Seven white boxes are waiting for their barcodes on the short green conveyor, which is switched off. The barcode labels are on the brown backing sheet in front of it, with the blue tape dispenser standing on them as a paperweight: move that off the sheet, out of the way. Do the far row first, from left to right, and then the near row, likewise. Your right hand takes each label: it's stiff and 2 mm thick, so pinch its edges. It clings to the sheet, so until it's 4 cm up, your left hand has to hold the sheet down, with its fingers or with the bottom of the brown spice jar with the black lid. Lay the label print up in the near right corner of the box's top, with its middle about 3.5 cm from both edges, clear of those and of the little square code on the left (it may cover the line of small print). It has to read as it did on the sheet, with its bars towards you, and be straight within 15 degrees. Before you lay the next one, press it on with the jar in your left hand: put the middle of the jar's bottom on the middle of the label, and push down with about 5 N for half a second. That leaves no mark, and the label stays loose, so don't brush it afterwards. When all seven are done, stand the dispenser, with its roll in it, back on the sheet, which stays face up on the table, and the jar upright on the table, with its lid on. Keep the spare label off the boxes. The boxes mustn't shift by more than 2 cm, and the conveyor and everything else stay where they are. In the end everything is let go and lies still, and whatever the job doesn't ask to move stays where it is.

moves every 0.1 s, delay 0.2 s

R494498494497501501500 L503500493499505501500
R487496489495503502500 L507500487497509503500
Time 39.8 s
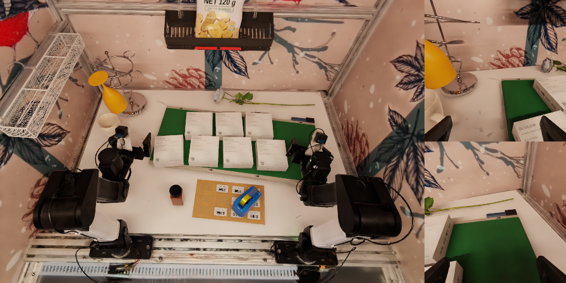C557 R591690375518524595597509479094 L432683378517511598598503483094

R478492480491506504500 L513500477496516505500
R474492473488508506500 L517498472495521507500
R485500476487510505500 L516502476495519506500
R489505475484513505500 L519509474492522506500
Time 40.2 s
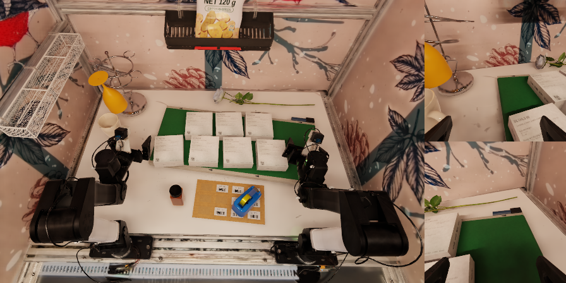C557 R582686371516528595597511480094 L433681373525513596596505474094

R487508473481514505500 L521514471490524507500
R487504476485512504500 L518512474492520506500
R487499473486513504500 L521508473493522506500
R488502469484515504500 L522508471492524506500
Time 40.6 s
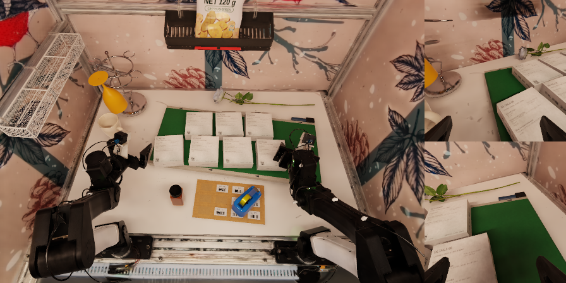C557 R573686364518542589596513475094 L436682366540520589590509457094

R491500473486514503500 L517505476494521505500
R489498471487514503500 L517500475495522505500
R490499468486516503500 L519502473495524506500
R493500473488514502500 L516501476496521505500
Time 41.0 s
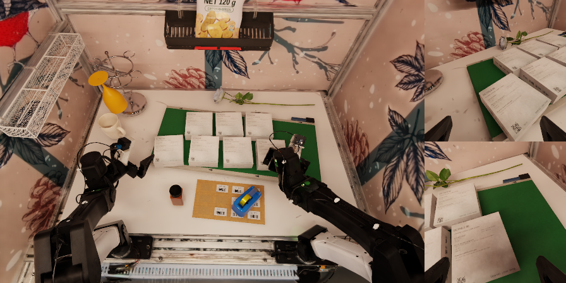C557 R566686357522555581593513466094 L440685359554529579580510441094

R490500471488514502500 L517501473496522505500
R490501467487515502500 L518503470495524505500
R492499473490513501500 L516500474496521503500
R489498471490513502500 L517502472496522503500
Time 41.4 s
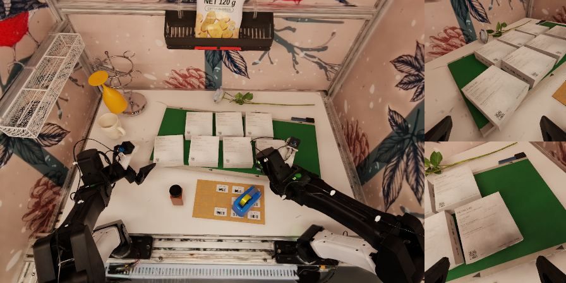C557 R558687350525567570590512457094 L444687353566537566568511427094

R490499469488514502500 L518506467494523503500
R492498474490512501500 L515503472495520502500
R487499471489512502500 L515502470496521502500
R486502468487512503500 L517504466496522503500
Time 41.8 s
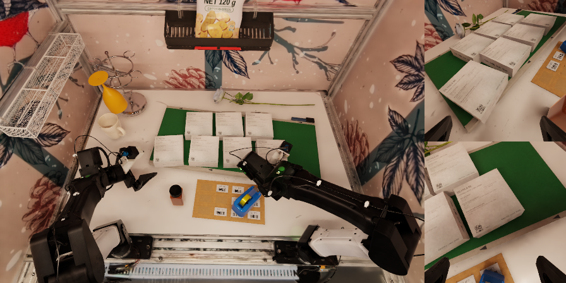C557 R550687342527575560586510449094 L447689346574544550552510415094

R487501472489510502500 L515502471496519501500
R485503471488510503500 L515503469496520501500
R485503469487511502500 L515504469495521502500
R486502473488509501500 L514503473496519502500
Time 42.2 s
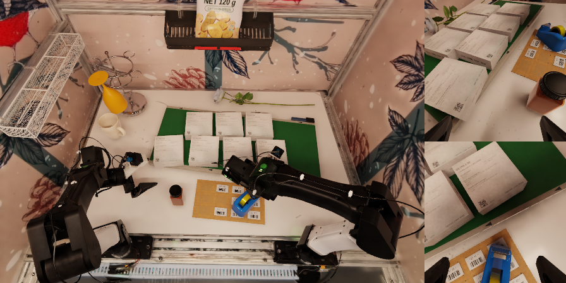C557 R543689335527582550581509442094 L450692339579549535536508407094

R487502474488509501500 L513503474496518503500
R492502476489508500500 L510503476496516503500
R492501478490507500500 L509503479495514502500
R494501480492506499500 L507502481495512502500
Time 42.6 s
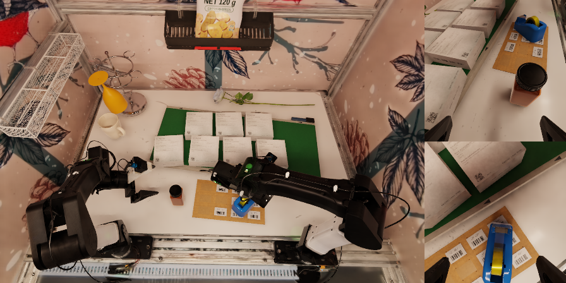C557 R536691328526589538576506435094 L453695332582554519518506402094

R498500484493505499500 L506500484496510501500
R499499486494504498500 L505499487496508500500
R500498488495503498500 L505498488496507500500
R500498489495503497500 L505498488495507500500
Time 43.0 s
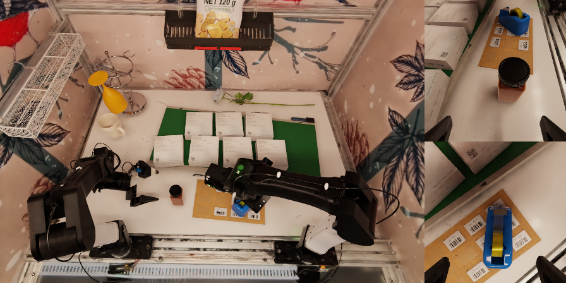C557 R532692324525592531573504432094 L454697329582557509508505400094

R500498489496503497500 L505498489496507500500
R500497490496503497500 L505498489495506500500
R501497490496502497500 L505498489495505499500
R504496493497501496500 L504496491495504499500
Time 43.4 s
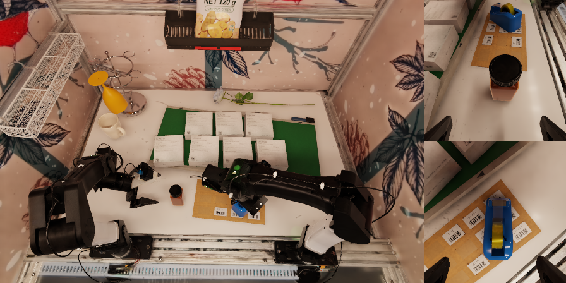C557 R529693322524593527571503430094 L455699327581559503501504400094

R506496494498501495500 L503495492496503498500
R507496496499500495500 L503494493496502498500
R507496496499500495500 L503493494496501498500
R508495497499500495500 L503493494496501498500
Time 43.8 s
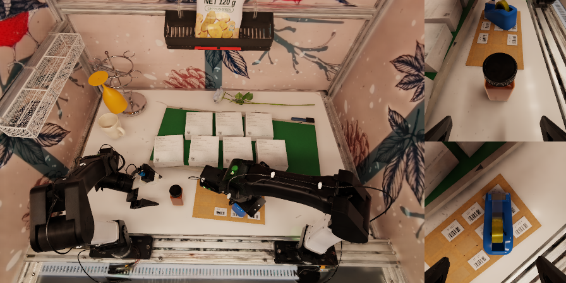C557 R528693321523594526570502429094 L456700326580559501499504400094

R508495497499500495500 L503493494496501498500
R507496497499500496500 L503493495496501498500
R506498498500500497500 L502495496497500498500
R504499499 L502496497
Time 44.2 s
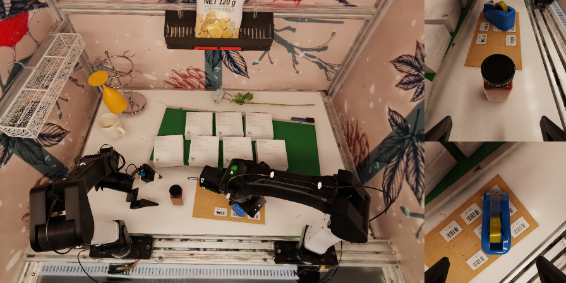C557 R529693320525594525570500429094 L456699325581559499498502400094

R502499500 L501498498
hold
hold
hold
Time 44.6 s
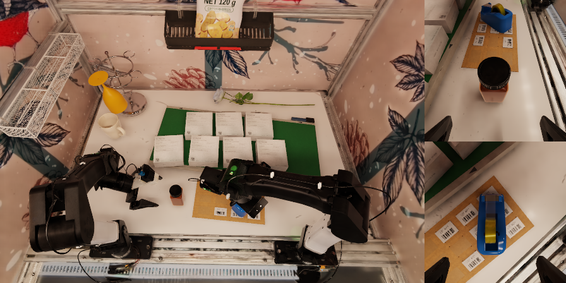C557 R530692319527593524570498429094 L456698324581559498498499400094

R500500502
hold
hold
hold
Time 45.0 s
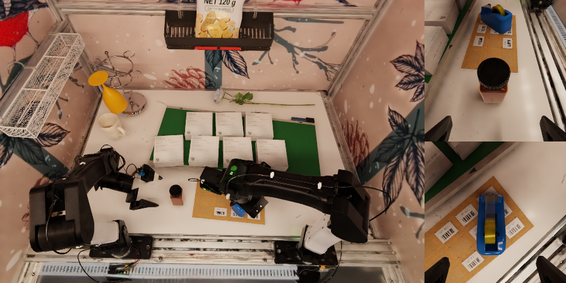C557 R530692320527593524570498429094 L456698324581558498498500400094

hold
hold
R499511502 L508505501500499499500
R500522503 L517509501500498498500
R502535504499501500500 L528515501500496496500
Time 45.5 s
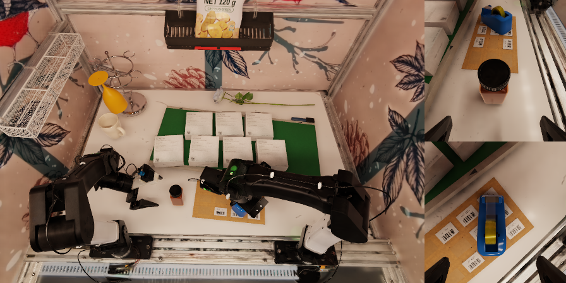C557 R530692320527593525570499429094 L457698324582558498498500400094

R503539505 L532517503500493495500
R500531506 L524512509501492496500
R499527506 L518508515502492497500
R499524506 L515505517503493498500
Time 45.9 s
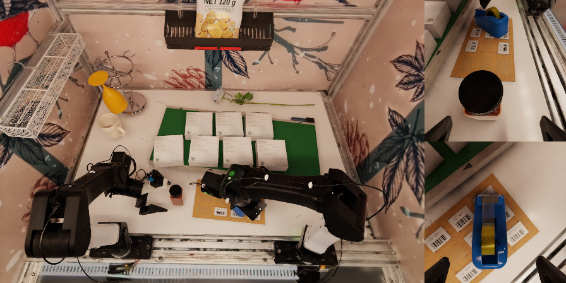C557 R532702320529593524570497428094 L466704320583555496497498400094

R501525505 L514506513502495498500
R502521504 L511504510502496499500
R501518503 L508504510502496499500
R502515503 L507504508502496500500
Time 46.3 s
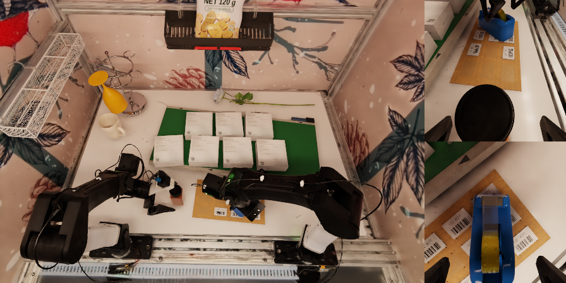C557 R531708321527593524570498428094 L470705323584554499501497400094

R503515503 L507506506502497500500
R504515502 L506506505502497501500
R504514502 L505506507502497501500
R504514502 L505507507502497502500
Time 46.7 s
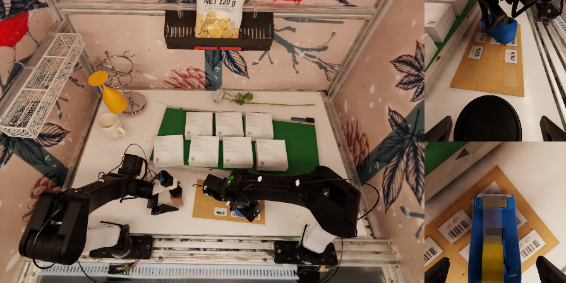C557 R531712322526593525570499428094 L472706323585552500502498400094

R504512502 L503507507502497502500
R504509501 L501507505501497502500
R503506500 L499506505501497503500
R504505500 L499506505501498503500
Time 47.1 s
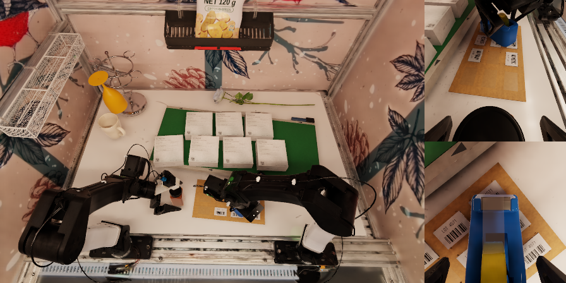C557 R531714322526593525570500428094 L474706324586551500502498400094

R504505500 L499506504502498503500
R504505500 L499506504502498503500
R504504500 L499504504502498502500
R503503499 L499503503
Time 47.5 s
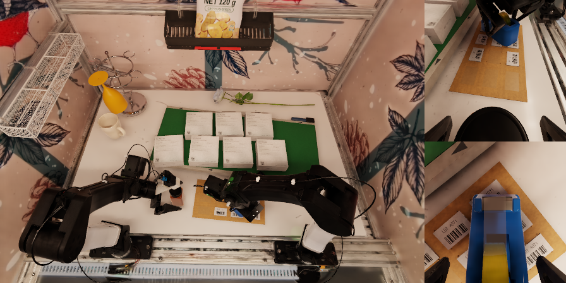C557 R532715323526593525570499429094 L474707324585552501503498400094

R501501499 L499501502
hold
hold
hold
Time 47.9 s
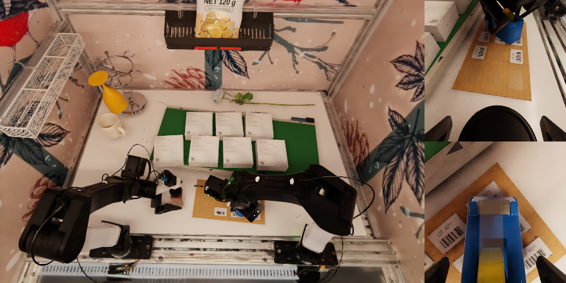C557 R532715323527593524570498429094 L474708325584553503504500400094

hold
R500500500500500500460 L500500500500500500460
R500500500500500500460 L500500500500500500460
R500500500500500500460 L500500500500500500460
R500500500500500500460 L500500500500500500460
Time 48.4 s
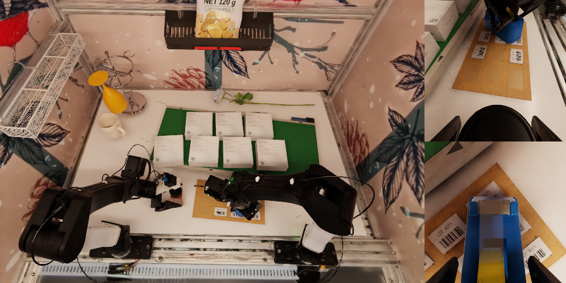C557 R532715323527593524570498429057 L474708325584554503504499400055

R500500500500500500460 L500500500500500500460
R500500500500500500460 L500500500500500500460
L500500500500500500460
L500500500500500500460
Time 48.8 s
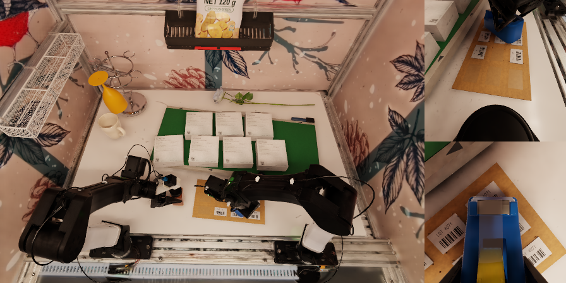C557 R532715323527593524570498429057 L474708325584554503504499400043

R500486500 L500491500
R500471500 L500483500
R505459500500496500490 L500472500
R509449502501492501490 L501463503
R513456502501485501490 L502460505
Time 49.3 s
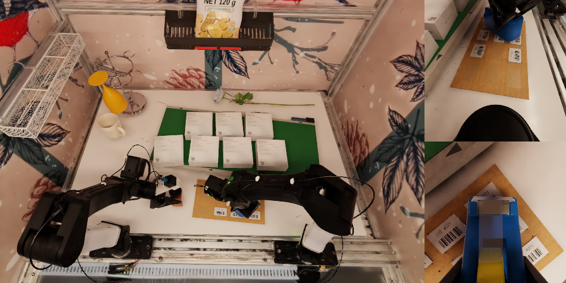C557 R533713322528593523571496429057 L473706323584555503504498400043

R516467502501479500490 L502463502
R517480502501474499490 L502474500
R519488502501472498490 L502483499
R518491505502471499490 L502488501
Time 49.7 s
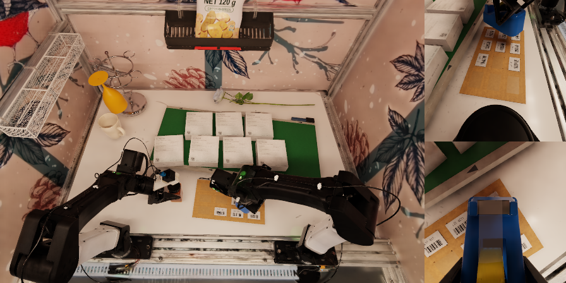C557 R536703322521594527581498442057 L473697325584555504505499400043

R513490508503470501490 L502488503
R511491509504469502490 L503488505502501498490
R509491509504469503490 L503487506503501498490
R508492509503469503490 L503488506503501498490
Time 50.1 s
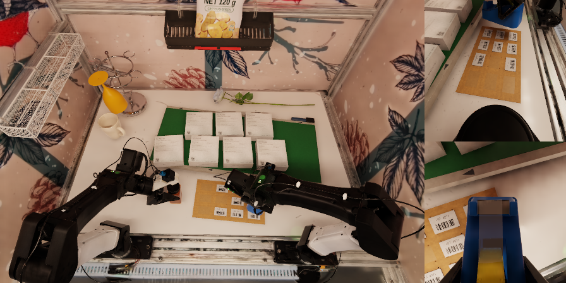C557 R544703322516594530594495465057 L473697323583556502505496400043

R506492508503468504490 L502492503502501498490
R504492509503468505490 L502496500
R503492508503467505490 L501498499
R503492508504467505490 L501497499
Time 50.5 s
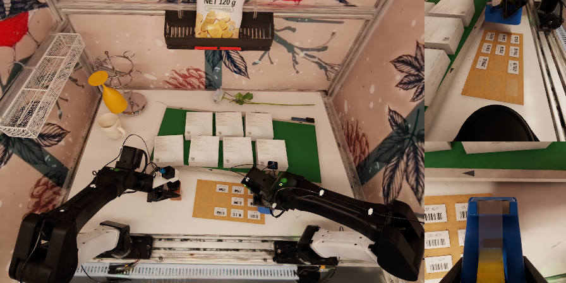C557 R551703322508595531599494492057 L473695325583555503505498400043

R502492508504466505490 L501497499
R501491509504465506490 L501498499
R500490510504465506490 L501498500
R499490510505464507490
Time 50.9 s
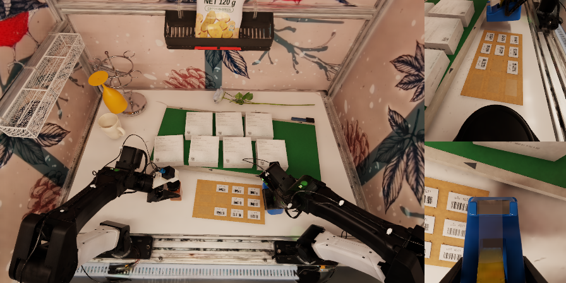C557 R557704322499596529598495518057 L474695325584554503504498400043

R498490509506463507490
R498490509506463507490
R499489509507462507490
R499490508506462507490
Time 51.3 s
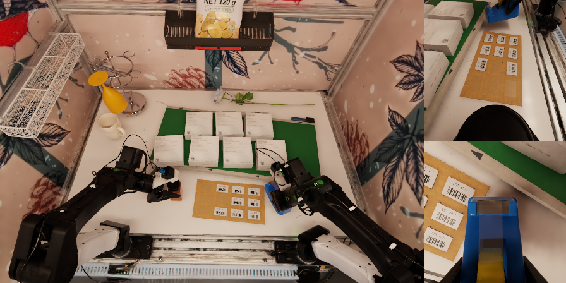C557 R562704323490596525590498543057 L474694325584554502504498400043

R500490508506462507490
R499489508506461508490
R499486510508461508490
R499482513509462509490
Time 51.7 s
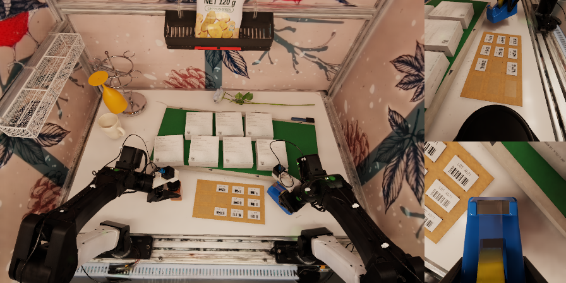C557 R568707322482597516575503566057 L474694325584554502504498400043

R500481515510462509490
R502483514510463509490
R503484512509464509490
R502486510509464508490
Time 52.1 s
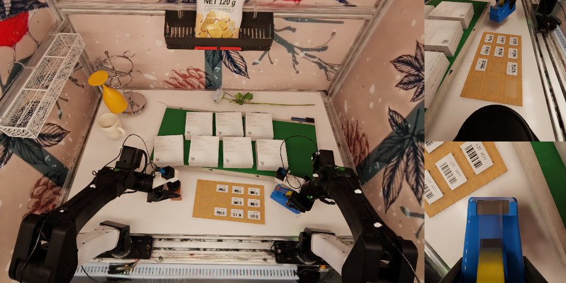C557 R572706323474596509551506586057 L474694325584554502504498400043

R501487509508465508490
R499489508508467508490
R498490507507469508490
R498500506506477508490
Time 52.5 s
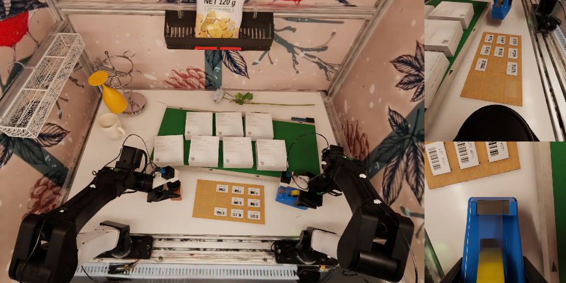C557 R577706324470596501522506597057 L474694325584554502504499400043

R498507505506485508490
R497508505505492507490
R494509505505496507490
R492509505505498506490
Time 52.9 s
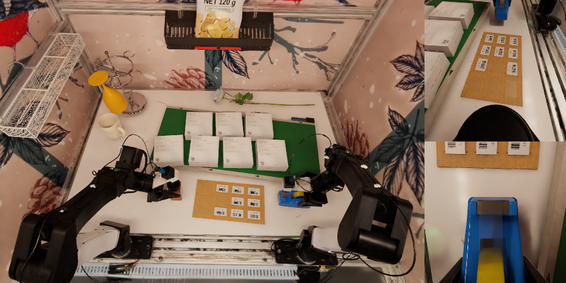C557 R579709324468595496504506600057 L474694325584554502504499400043

R491508505505499506490
R491504505504500506490
R492501505504500506490
R492500503504501506490
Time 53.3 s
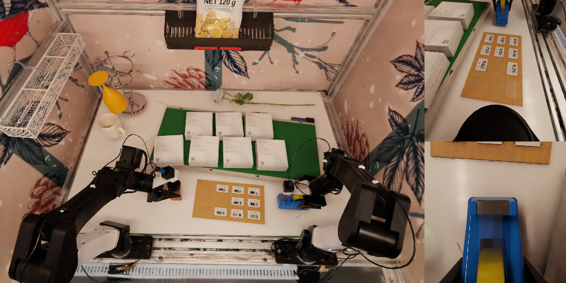C557 R579714323468595496502505600057 L474694325584554502504499400043

R491500500503501506490
R491501499503501507490
R490501498503500506490
R490502497503500506490
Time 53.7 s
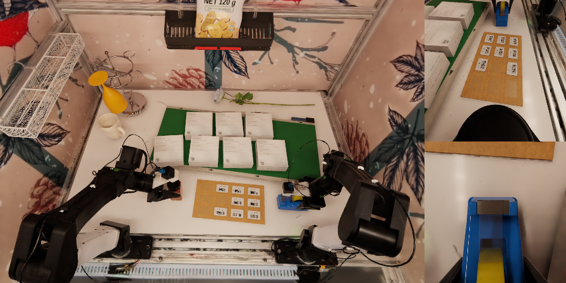C557 R579715323468595497502504600057 L474694325584554502504499400043

R491501498502500505490
R491501498501500504490
R491501498501500504490
R491501498501500504490
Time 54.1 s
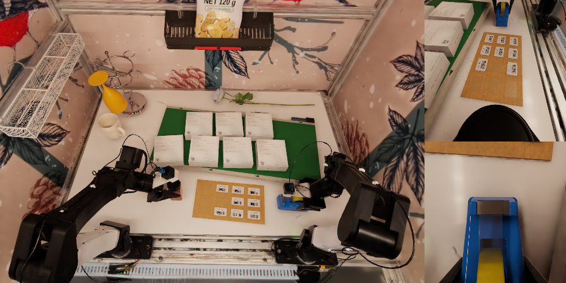C557 R579716323467594499503502600057 L474694325584554502504499400043

R491500498501500504490
R491500498500500504490
R491500498500500504490
R491500498500500504490
R491500498500500504529 L513501504500497500490
R491500498500500504529 L526501509500495500490
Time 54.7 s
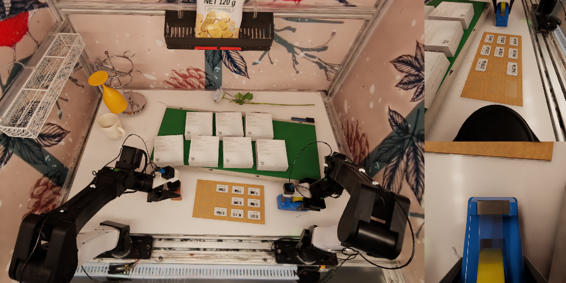C557 R579716323467594500503502600057 L474694325584554502504499400043

R491491498500500504526 L537502513500492500490
R494481501501500504500 L539505518499487501490
R495472502501501504500 L539507524499483501490
R496473504502501503500 L526506524500484501490
